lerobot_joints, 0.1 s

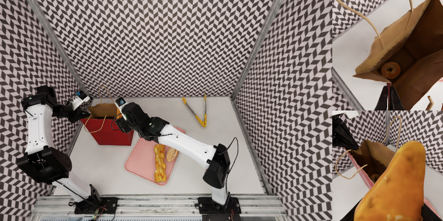R joints 59 107 108 -28 12 5, 323 152 308, 63 63 -46, 71 -70 1, 69. L joints 24 100 110 -82 36 62, 370 361 270, 46 -43 -78, -68 -73 0, 2. Camera -104 -58 878, 63 1 -78, 0 -100 -2
{"right_j1.pos": 58.8, "right_j2.pos": 107.4, "right_j3.pos": 107.9, "right_j4.pos": -28.0, "right_j5.pos": 11.9, "right_j6.pos": 5.0, "right_grip.pos": 74, "left_j1.pos": 23.8, "left_j2.pos": 99.6, "left_j3.pos": 110.1, "left_j4.pos": -82.3, "left_j5.pos": 35.9, "left_j6.pos": 61.8, "left_grip.pos": 3}

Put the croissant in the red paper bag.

{"right_j1.pos": 56.5, "right_j2.pos": 113.4, "right_j3.pos": 116.4, "right_j4.pos": -15.7, "right_j5.pos": 2.2, "right_j6.pos": 0.1, "right_grip.pos": 69, "left_j1.pos": 23.8, "left_j2.pos": 99.6, "left_j3.pos": 110.1, "left_j4.pos": -82.3, "left_j5.pos": 35.9, "left_j6.pos": 61.8, "left_grip.pos": 1}
